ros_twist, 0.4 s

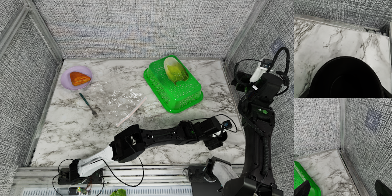R 341 -442 340, 89 -35 -28, -37 -93 0, 91. L 168 -349 93, 18 -76 -62, -97 -23 1, 82. Camera -106 13 894, 52 -2 -85, -2 -100 2

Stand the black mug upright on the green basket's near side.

right_twist: {linear: {x: 0.000, y: 0.000, z: 0.000}, angular: {x: 0.00, y: 0.00, z: 0.00}}
right_gripper: {position: 0.091}
left_twist: {linear: {x: 0.002, y: -0.012, z: -0.053}, angular: {x: -0.02, y: -0.01, z: 0.00}}
left_gripper: {position: 0.041}
